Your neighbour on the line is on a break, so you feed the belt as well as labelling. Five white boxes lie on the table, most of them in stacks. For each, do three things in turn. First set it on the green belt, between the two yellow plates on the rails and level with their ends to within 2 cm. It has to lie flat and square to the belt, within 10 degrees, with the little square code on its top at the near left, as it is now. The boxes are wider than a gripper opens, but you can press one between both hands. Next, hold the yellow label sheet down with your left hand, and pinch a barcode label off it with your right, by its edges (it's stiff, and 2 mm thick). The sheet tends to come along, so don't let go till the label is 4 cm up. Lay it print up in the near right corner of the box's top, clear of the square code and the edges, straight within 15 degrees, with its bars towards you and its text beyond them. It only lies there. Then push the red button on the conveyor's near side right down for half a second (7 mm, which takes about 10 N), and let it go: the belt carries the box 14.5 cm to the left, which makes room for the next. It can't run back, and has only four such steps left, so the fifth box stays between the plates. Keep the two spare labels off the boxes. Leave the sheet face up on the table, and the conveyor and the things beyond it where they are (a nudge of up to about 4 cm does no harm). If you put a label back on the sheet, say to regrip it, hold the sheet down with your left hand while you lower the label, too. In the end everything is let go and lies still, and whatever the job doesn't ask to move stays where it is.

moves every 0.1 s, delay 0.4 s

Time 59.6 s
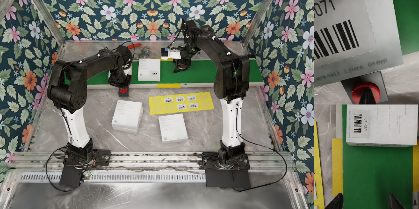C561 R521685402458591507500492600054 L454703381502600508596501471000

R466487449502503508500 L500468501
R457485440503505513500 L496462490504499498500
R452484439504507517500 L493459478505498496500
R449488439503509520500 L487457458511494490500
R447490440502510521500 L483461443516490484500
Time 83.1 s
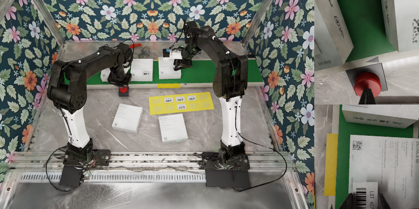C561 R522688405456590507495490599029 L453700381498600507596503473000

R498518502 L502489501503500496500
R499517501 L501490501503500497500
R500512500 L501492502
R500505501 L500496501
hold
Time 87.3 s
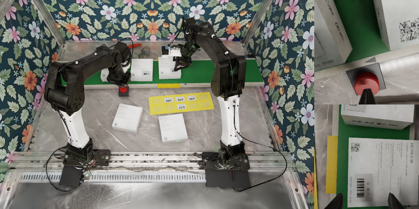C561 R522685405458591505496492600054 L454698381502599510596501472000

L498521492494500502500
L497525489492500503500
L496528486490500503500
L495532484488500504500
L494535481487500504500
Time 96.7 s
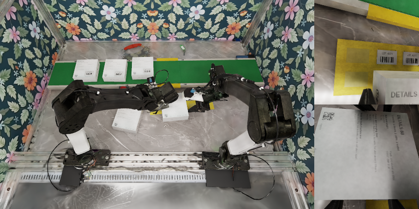C561 R534693353429571498492494599054 L500695358512586550597478514000

R485485556499499507500 L543478560502516486500
R482489553499499507500 L541482557501517486500
R478492552498499507500 L539486555501517486500
R472499549497497507500 L534493552500516487500
R467505547496497507500 L531498549501515487500
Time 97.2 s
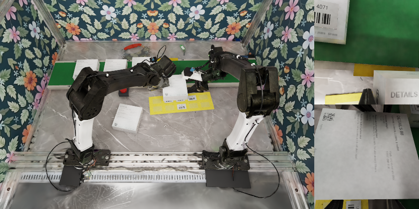C561 R535691378429571501496494600054 L502694385514586549597479510000

R464509536496496506500 L528502538500514487500
R461511526495496506500 L526504528500514488500
R463510514496496506500 L528503516500513488500
R467509507496496506500 L531501509501512488500
R471509500497496506500 L536500502501512487500
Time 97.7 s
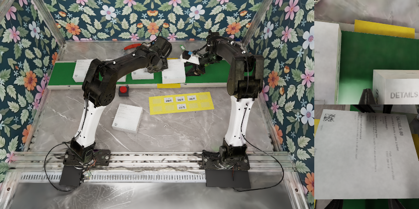C561 R534693403429570505498491600054 L502695411517586549597478506000

R474510498498496506500 L538500501502511487500
R474510497499496506500 L539500501503511486500
R474512497499496506500 L539502501503510486500
R475511495498496506500 L539501499503510486500
R475509495498496506500 L539500498502510486500
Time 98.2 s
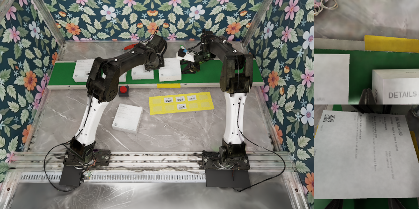C561 R531698410429570502497494600054 L498702417516587546598479505000

R475506494498496506500 L538500497501510487500
R474504494498496506500 L538500496501510487500
R474504493497496506500 L538500496501510487500
R474504493497496506500 L538500496501510487500
R474504493497496506500 L538500496501510487500
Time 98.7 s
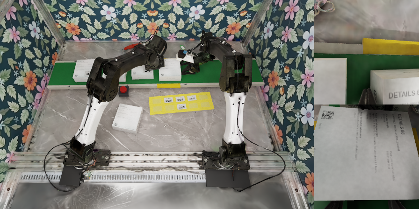C561 R531701411429570503498493600054 L499702418518586547598478503000

R474504493497496506500 L537500496501510487500
R488501496499498503500 L514498500501504494500
R502498500500500500500 L491496503501498501500
R504495501501501500500 L491491504
R507492502502502499500 L492486503502498500500
R512486502501501499500 L494476500501500499500
R515479502500500499500 L494466499500501497500
R521472503 L494454498499501496500
R523469503499499499500 L494443499499502495500
R521473492 L495440488500502494500
R517478483496498499500 L496444475501502494500
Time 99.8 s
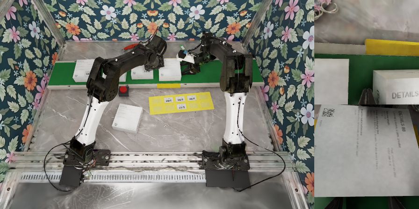C561 R532701411429570503499494600054 L498703418516587547598480504000

R514492462495498497500 L497461449497506497500
R514495448496497495500 L499479431493509501500
R515499437499496487495 L504497416486515506500
R518504440504495480495 L508507410481520510500
R518518444504495475491 L506515411477523513500
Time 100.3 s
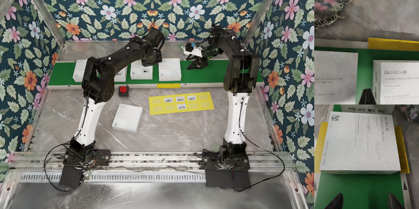C561 R540691411429571503499495600054 L494690414516588545598480505000

R516529449504494473493 L502522411475524514500
R511535463503495476493 L500526422478520512500
R510536473503497479500 L500527432481517510500
R509530488504499486500 L502522453488510505500
R506523496505500490500 L505518470493505500500
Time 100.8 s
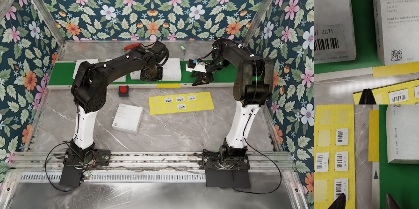C561 R544693383440580495495503600046 L494694384509597525599494489000

R503517503505501494500 L505516483496502498500
R501513505505501495500 L508515490497501496500
R501508506504501496500 L509508495498500496500
R502504505503501496500 L508505495498500496500
R502502504502501496500 L505504495497500497500
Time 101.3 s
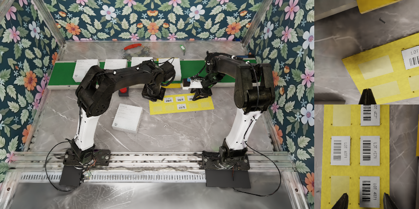C561 R545706370455589491490506599042 L493705363497600507596505472000

R503502502501501496500 L504504494497500498500
R503502501501500496500 L503504494496500498500
R503502500500500496500 L503504493496500498500
R502501500500500497500 L502504494497500498500
L501503496
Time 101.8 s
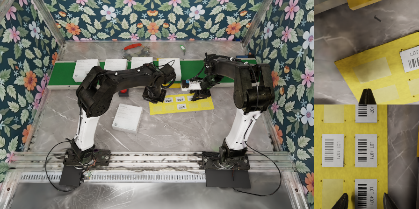C561 R544708372455589494491502600042 L495706363499600508596504472000

L501501498
hold
hold
hold
hold
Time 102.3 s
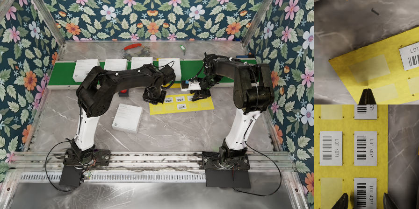C561 R545709372458591494491502600042 L495708361500600505596501472000

R499502500 L500503501
R498505499 L500508501
R497506499 L500511500
R498508499 L499513499
R498509500 L498511499499500502500
R499510500 L498509499
R499509500 L498506499
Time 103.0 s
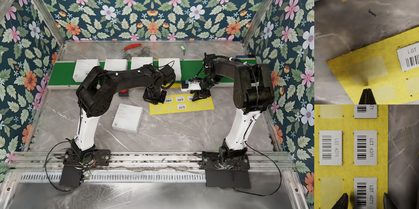C561 R545709372459591494491502600042 L496708361501600505596500472000

R500510498 L498505500
R500509498 L498505500
R500509498 L498505500
R500508499 L498505500
R500508499 L498505500
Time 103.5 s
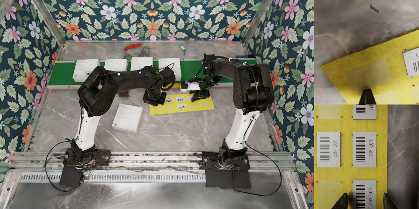C561 R544709372458591495491501600042 L495711361500600504596501472000

R500507499 L498505500
R500506499 L498504500
R500504499 L498504500
R500503499 L498504500
R500503499 L498504500
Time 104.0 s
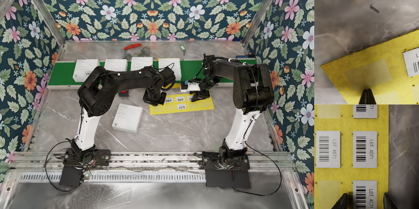C561 R544710372458591495491501600042 L495711361500600504596501472000

R500503499 L498504500
R500502499 L498504500
R500502499 L498504500
R500502499499500500489 L499504500
R500502499499500500489 L499504499
R501502499499500499486 L498504500
R501502499499500499491 L498504500
R501502499499500499494 L498504500
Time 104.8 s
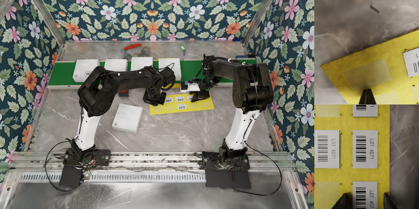C561 R544711372458591495491501600040 L495711361500600504596501472000

R501502499499500499495 L498504499
R501496499499500499495 L498504500
R501490500500500499505 L498504500
R501476500 L498504500
R501463500 L498504500
R500455500 L498504499
R500452500 L498504499
R500460499 L498504500
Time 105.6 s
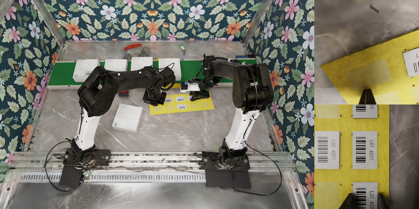C561 R544711372458590495491502600029 L495711361500600504596501472000

R501470498 L498504500
R500478498 L498504500
R500480500 L498504500
R500481502503500500500 L498504499
R500481503504500500500 L499504500
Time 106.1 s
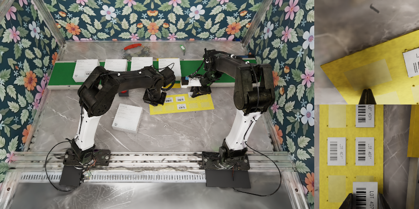C561 R544702372458591493491504600029 L495711361500600504596501472000

R500482503504500501500 L498504500
R500487502503500501500 L498504500
R500494501 L498504499
L498504500
L498504500
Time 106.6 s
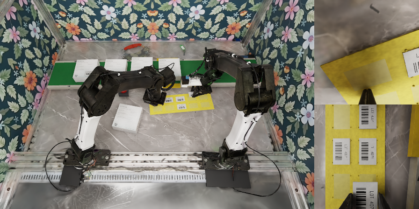C561 R544700371459591492491504600029 L495711361500600504596501472000

R500502501 L498504499
R500502501 L498504500
R500502501 L498504500
R500502501 L498504500
R499502501 L498504500
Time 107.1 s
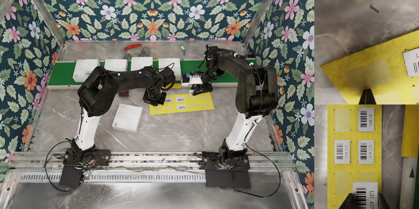C561 R544697372458591494491502600029 L495711361500600504596501472000

R499502501 L499504500
R499502501 L498504500
R500502501 L498504499
R499502500 L499504500
R499502500 L498504500
L498504500
L498504499
L498504499
L498504500
L498504499
R496495505 L499501500
R491489510 L500497500501500500500
R483483520502501500500 L499486501
R477480524502502500500 L498474501
R470479530501504499500 L482463509
R467480535501505499500 L467452517
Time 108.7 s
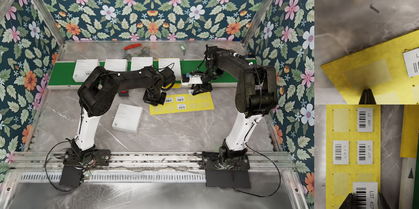C561 R544697373458591495491502600029 L495711361500600504596501472000

R466485537501506499500 L448448528504500498500
R468490536501507498500 L433445536506500497500
R475500530500507497500 L427455535506502497500
R480507526500507496500 L425467530505505498500
R488514516499506496500 L435479524504506499500
